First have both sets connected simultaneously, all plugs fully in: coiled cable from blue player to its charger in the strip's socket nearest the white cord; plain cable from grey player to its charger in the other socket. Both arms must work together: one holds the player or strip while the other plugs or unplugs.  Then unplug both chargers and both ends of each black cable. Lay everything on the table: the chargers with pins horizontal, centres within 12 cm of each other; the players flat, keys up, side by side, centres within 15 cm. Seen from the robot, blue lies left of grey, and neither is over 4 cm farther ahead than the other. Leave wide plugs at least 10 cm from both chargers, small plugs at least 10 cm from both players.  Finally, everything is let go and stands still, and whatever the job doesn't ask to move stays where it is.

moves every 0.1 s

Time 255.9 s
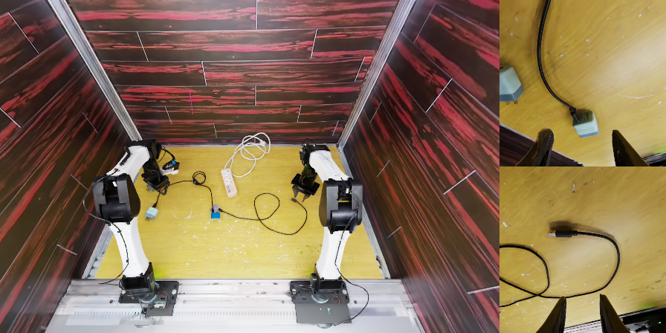C552 R551702364488598484583501444033 L397703375494599489580498440058

R500503501 L505485506507499500500
R500503500 L503489505505499500500
R500503501 L502495503
R500503500 L501501502
R501503500 L501502502
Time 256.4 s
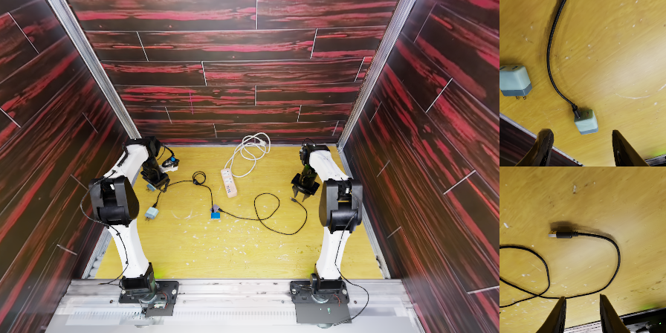C552 R551703365488598484583501444033 L398699376494600494581501441058

R501502499 L501502502
R500502499 L501502501
hold
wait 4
R485501498500497501495 L505501498499497496512
R470501497502494502495 L510500495498494491512
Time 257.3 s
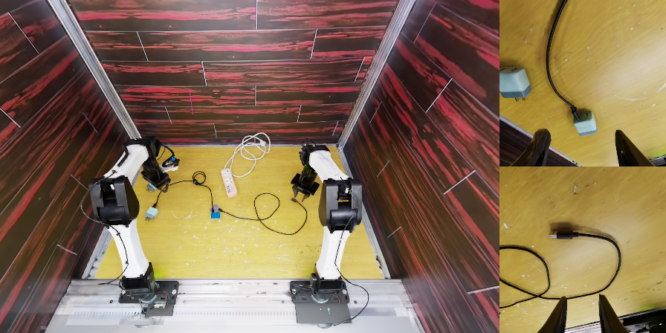C552 R550703365488598484584501445030 L399699376496600494581500442066

R460501497503492502500 L514500493497492488506
R454501497503490503500 L515499490496491486500
R454498499505491504500 L517498488495490485500
R456497499505492505500 L516498487495490485500
R455497499505492505500 L515498486494489484500
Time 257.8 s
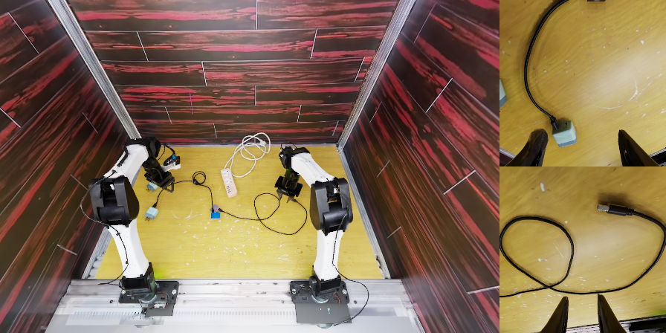C552 R533705363489598485591504459029 L406699375512599493585486449069

R454497498505492505500 L514498484494489483500
R454497499505492505500 L514498483493489484500
R453497500505492505500 L516497482493489483500
R453497502505492506500 L517494483494489483500
R453497504505493506500 L517492483495489483500
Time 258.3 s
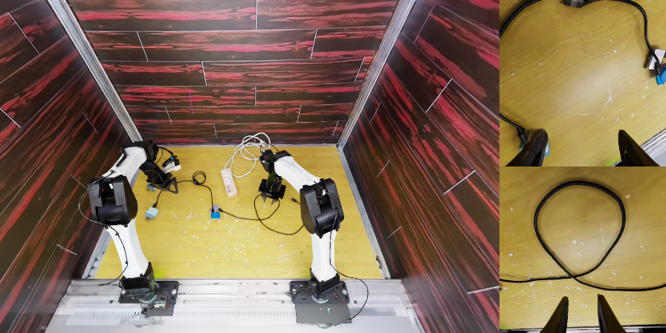C552 R516705361487598488595509471029 L411700372532594490586467461069

R452496504505492506500 L516490485496488484500
R450495504505492506500 L517488486497488483500
R451495503505492506500 L516488489498489484500
R451495502505491506500 L516489490498489483500
R451495502505491506500 L516489491498488483500
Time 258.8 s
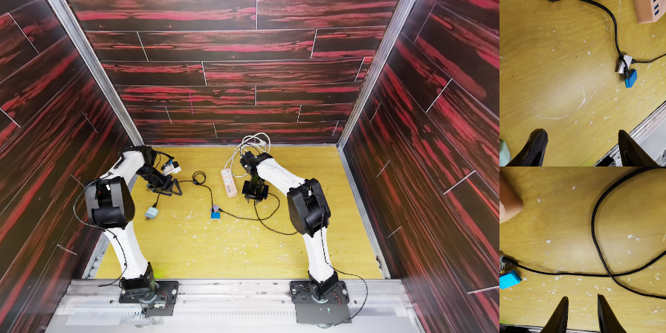C552 R499706361485598490598514485029 L418699367549586489582450474069

R452495502505492506500 L515489491499488484500
R451496502505491506500 L516489492499488484500
R451496501505491506500 L516488493499488483500
R452496501505491506500 L516488495499489483500
R452499500504491506500 L515489494499489483500
